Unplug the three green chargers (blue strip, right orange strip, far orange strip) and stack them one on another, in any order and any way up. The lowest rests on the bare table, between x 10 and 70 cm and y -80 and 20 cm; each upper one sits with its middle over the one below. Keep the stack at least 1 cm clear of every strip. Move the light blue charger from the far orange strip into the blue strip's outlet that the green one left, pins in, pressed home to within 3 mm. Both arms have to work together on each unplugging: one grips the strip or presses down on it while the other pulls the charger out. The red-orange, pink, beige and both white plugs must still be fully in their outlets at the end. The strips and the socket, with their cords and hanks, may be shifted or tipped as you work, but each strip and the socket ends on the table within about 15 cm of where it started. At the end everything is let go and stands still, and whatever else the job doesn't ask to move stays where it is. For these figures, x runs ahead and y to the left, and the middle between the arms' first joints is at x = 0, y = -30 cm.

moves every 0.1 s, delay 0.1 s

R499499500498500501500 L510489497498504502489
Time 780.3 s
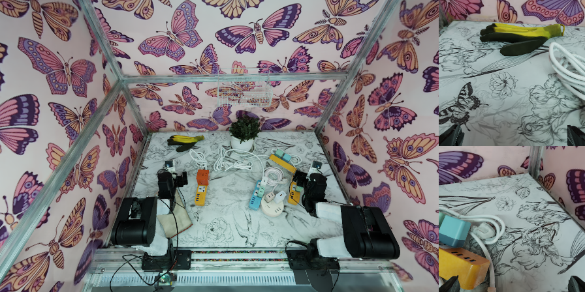C550 R610702373531536588594498467093 L439708378496540591600499505093

R499498499497500501500 L521479495496509504489
R498497500496501502500 L528469494495512506494
R498491502495501503500 L532464495496513507490
R496488503493501504500 L534473492492514508490
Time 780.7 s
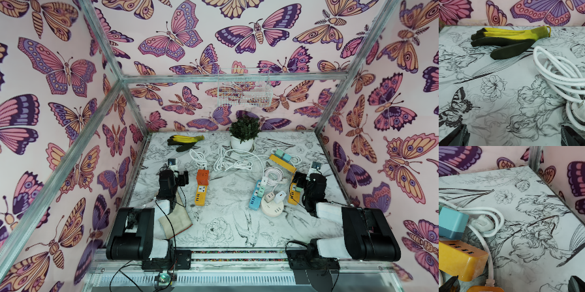C550 R610704372531541586594497467093 L446698378502541591600502497078

R496489502492501505500 L534484488490513509494
R495492499488501506500 L535486487489513510489
R495496496484502506500 L535485487491513510489
R494496495483502507500 L534483488492512510494
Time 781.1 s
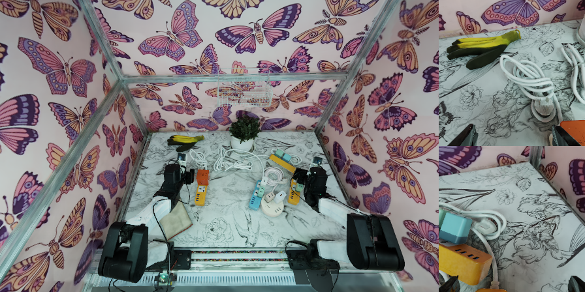C550 R610700373530549582594499466093 L459692375514549586598508480062

R493497494482502507500 L534483489494512510489
R494499492481502508500 L535483489494511510489
R494500491481501508500 L534483489495511510494
R493501491480501508493 L535484490496511510489
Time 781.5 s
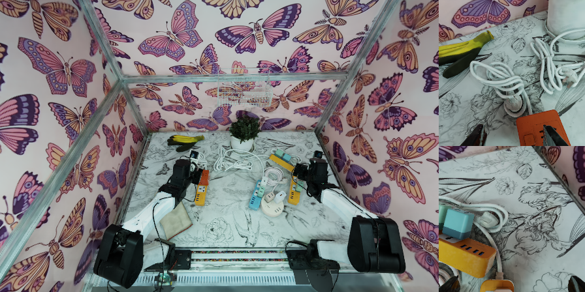C550 R608696373528562573594500465093 L473687371522555581593514465052

R493504490479501508493 L535487490497510511489
R494506489479502508500 L536491491496510511494
R494505488479502508490 L537493492496510511489
R495504488479502508490 L537493493497509511490
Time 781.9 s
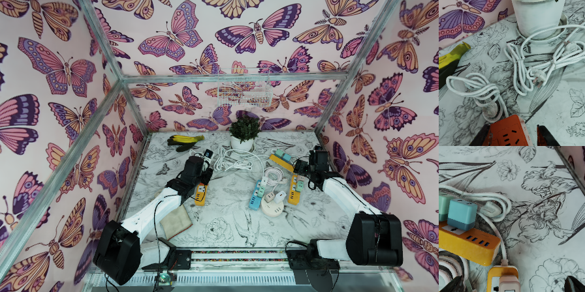C550 R607695373524575562593500464082 L487683368528559576586520452036

R495503488480501507494 L538493493498510511494
R495503488480501507490 L538494493499510511489
R495503486480501508490 L538495493499509511489
R496503486479502508494 L538495494499509510494
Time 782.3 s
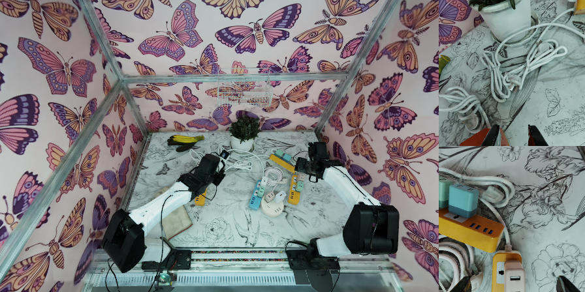C550 R605694373518586548593500464068 L501681365532563570577526441021

R497503487484502506500 L525496496500506508500
R497503486484502506490 L524497497501506508489
R496503485483502506490 L528498496501506508490
R497501487482502507494 L538497496501508509495
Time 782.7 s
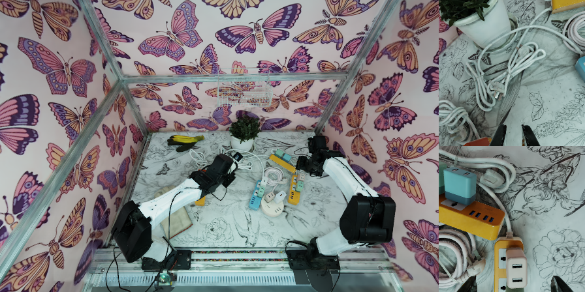C550 R604694371514592536593500463059 L511681363534566567569531435011

R498501489486501505500 L530497496501507507500
R497503485485501506490 L527499497501506507489
R496503484483501506490 L528500497502506508489
R495502486482501507494 L538500497502508509500
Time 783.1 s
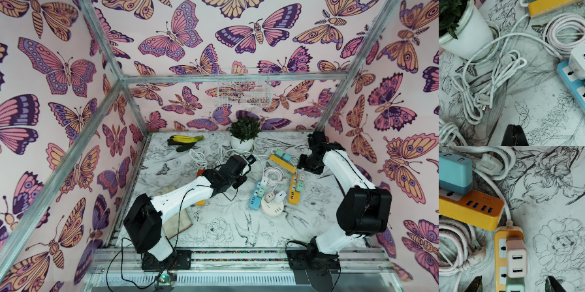C550 R603694370510597524593500462049 L522681361535568564562534429000

R497502487485501506500 L530501496502507507500
R496503483484501506492 L529502495502507507500
R496504480483502506492 L529503496502507508500
R494504482481501507495 L538502497503508508500
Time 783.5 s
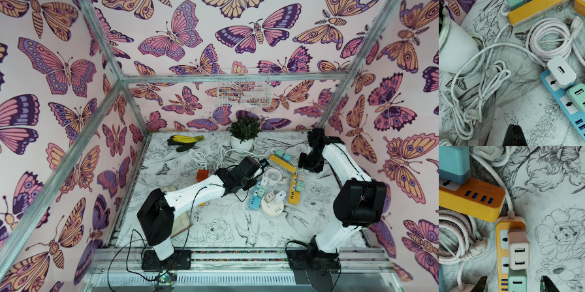C550 R602695369505599513593501462042 L534683359537570561553538424000

R495503483484501506500 L530503496502506507500
R495504481484501506500 L529506495502506508500
R495504479484501506500 L529506496503506508500
R495504479484501507500 L538507496504508508500
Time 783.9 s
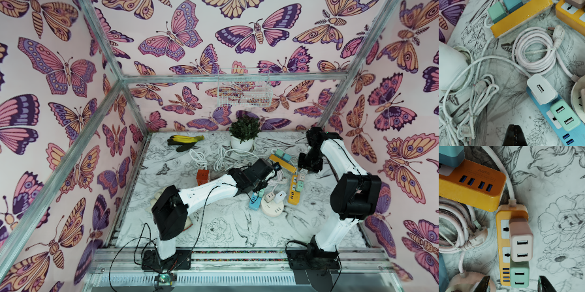C550 R601696367500600502592501462042 L545684357538571559544542421000

R496503482486501505500 L528507495503507507500
R495504481487500505500 L528509495503507508500
R494504481487500505500 L529509496504506508500
R494505481486500506500 L538509497505507508500
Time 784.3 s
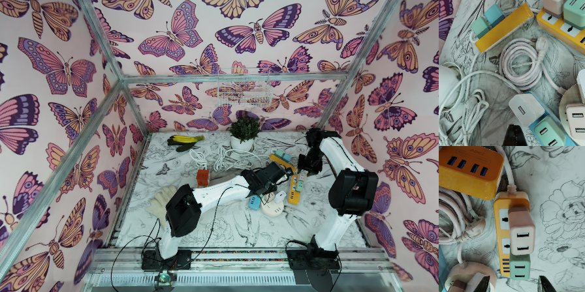C550 R600698364495600493592501461042 L556687355539572558535546419000

R495503483488500505500 L528511496504506507500
R496503483489500504500 L527514494504506508500
R495503482489500504500 L528515495505506509500
R495504481489499504500 L537514496506507508500
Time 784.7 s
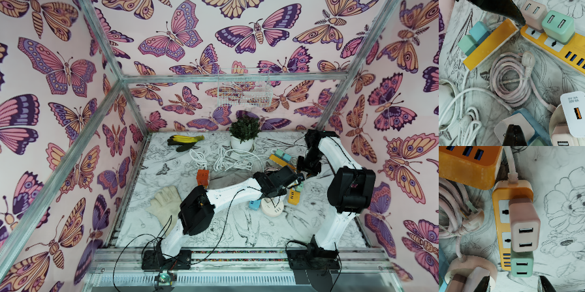C550 R599699363492599487592502460042 L567690353539572557527551418000

R496504483489499504500 L527513496505506507500
R496504483490499504500 L525518494505506508500
R496505482490499504500 L525519495507506508500
R496504482490499503500 L531518497508506507500
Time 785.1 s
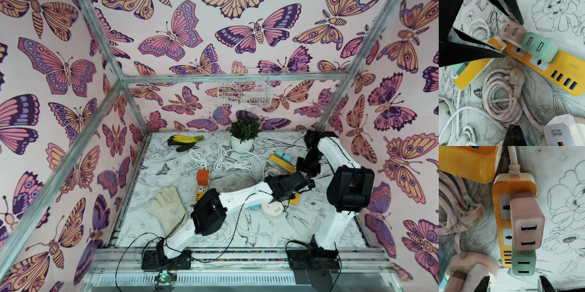C550 R598700362490598484592503461042 L578695351541571557518555419000

R497505481490499503500 L524518496507505507500
R498504482490500503500 L520519495506505507500
R498504483491500502500 L514516497506504506500
R498503484491499502500 L513513500507503504500
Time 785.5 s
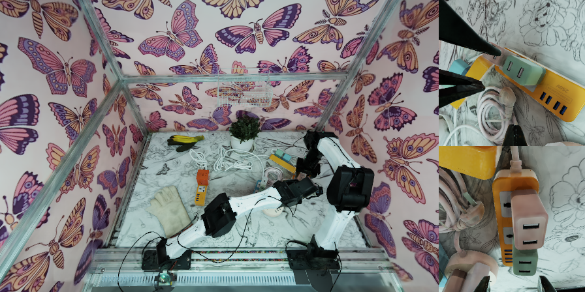C550 R597701361489598483592503461042 L586700349541570558510560421000

R498502484491499502500 L512513499506502504500
R498502485492499502500 L512510499506502503500
R499501487493500502500 L512507500506502501500
R499501490495500501500 L509507500505501502500
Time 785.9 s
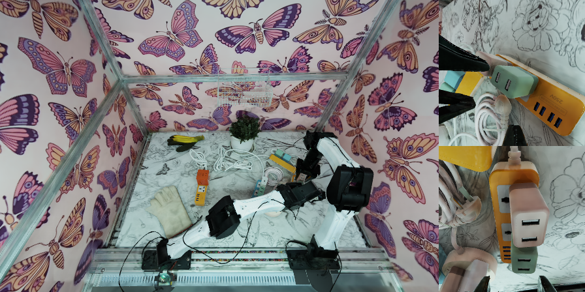C550 R597701359488597478592502461042 L589704348540569560506563423000

R500500494497500501500 L510506501505501501500
R499500497 L510508501504501501500
L509509500504501502500
L507506500504500501500
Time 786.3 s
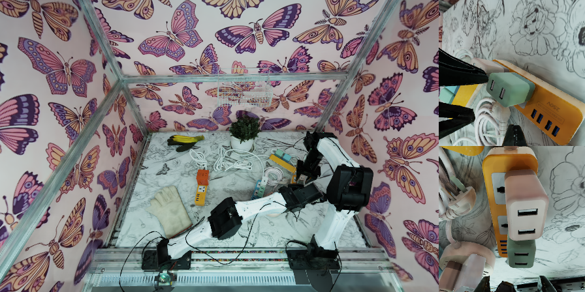C550 R597701357487596475592502461042 L591706348541568561504565424000

L505503500503500501500
L502502500
L502502501
L501503502
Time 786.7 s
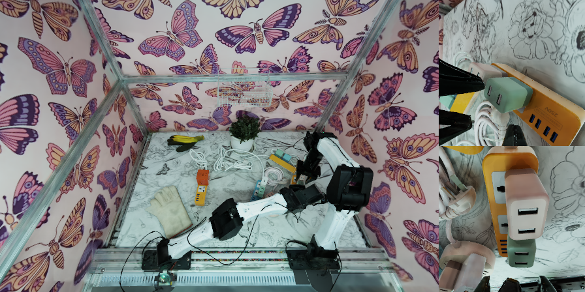C550 R597701357487596475592502461042 L592706348541567561504566425000

L501503502
L500504501
L500504500
L500502500
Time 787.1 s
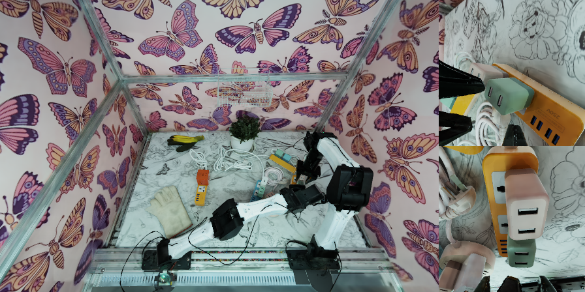C550 R597701357487596475592502461042 L592706348541567563504567426000

hold
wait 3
R503506498498499499500 L502510499
R506512496496498499500 L503521498
R506512496497498499500 L503521498
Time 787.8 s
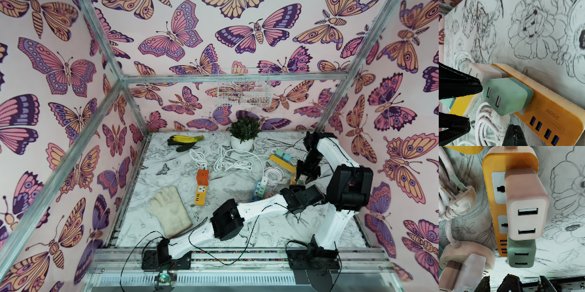C550 R597702356487596474592502461042 L593707348541566563504568426000

R506515497 L504527498
R504514499 L504526499
R503514501 L504525500
R503510502 L503519500
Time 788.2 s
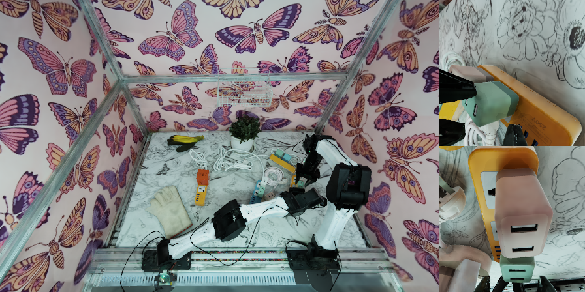C550 R597707355487595472592501462041 L593714347540567563502567426000

R503509503 L501516499
R503508502 L499514498499500500500
R503509501 L498513498
R503509500 L497513498498500502500
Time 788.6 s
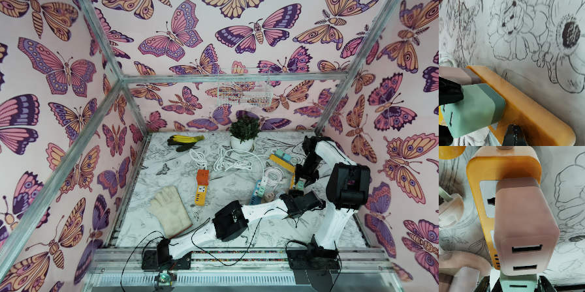C550 R597709356487595472592502462041 L594717347540566563503568427000

R503509501 L495516497497500503500
R503509501 L494518496496501504500
R503508501 L493519495496501505500
R503506500 L493520495496501505500
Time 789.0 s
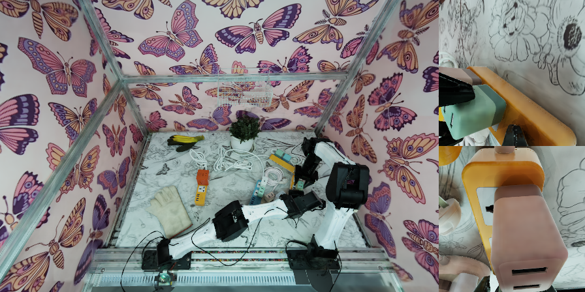C550 R597711356487595472592502462041 L594717347540566563503568427000

R503503500 L493519496496501505500
R503502500 L493519496496501504500
R503502499 L493519496496501505500
R503502499 L493519496496501505500
R503502499 L493519495496501505500
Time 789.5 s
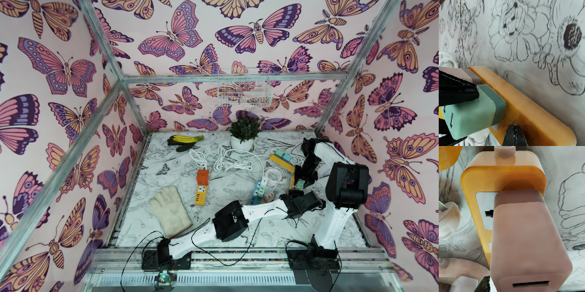C550 R597712356487595473592502462041 L594717347540566563503568427000

R503501500 L493519496496501505500
R502500500 L493519496496500505500
L493518496497500505500
L493518496497500504500
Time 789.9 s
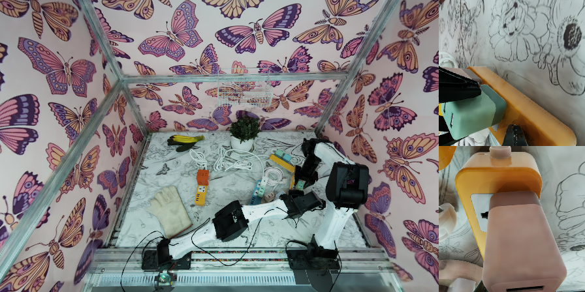C550 R598712356488595473593501462041 L594717347540566563503568427000

L494517497497500504500
L494516497497500504500
L495516495496501504500
L495516495496501504500
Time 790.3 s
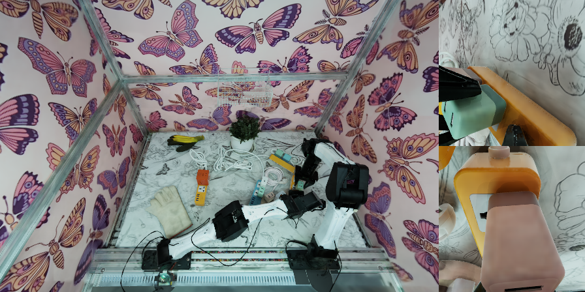C550 R598712356488595473593501462041 L594717347540566564503569427000

L495516495496501504500
L495516495496501504500
L495516495496501504500
L495516495496501504500
L495516495496501504500
L495516495496501504500
R500500500500500500460 L495516495496501504500
R500500500500500500460 L495516495496501504500
R500500500500501500475 L495516494496501504500
R500500500500501500474 L495516494496501504500
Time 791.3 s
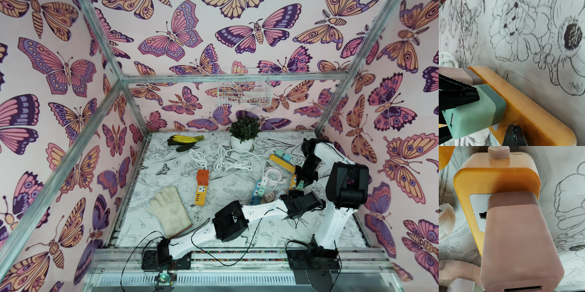C550 R598712356488595472593501462027 L594717347540565564503569427000

R500500500500500500474 L495516495496501504500
R499492499 L495516495496501504500
R499484498501501501490 L495516495496501504500
R499476498 L495516494496501504500
R499468498503501500490 L495516495496501504500
R499461498504500500490 L495516495496501504500
R499456498505500500490 L495516495496501504500
R499464498505500500490 L495516494496501504500
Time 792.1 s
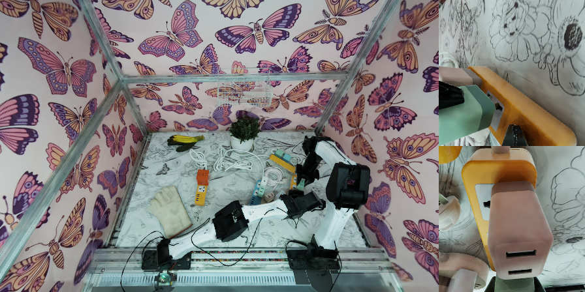C550 R598706356488596473593501462027 L594717347540565564503569427000

R499474497504500500490 L495516494496501504500
R499482496 L495516495496501504500
R499485497 L495516495496501504500
R499486498503500500490 L495516495496501504500
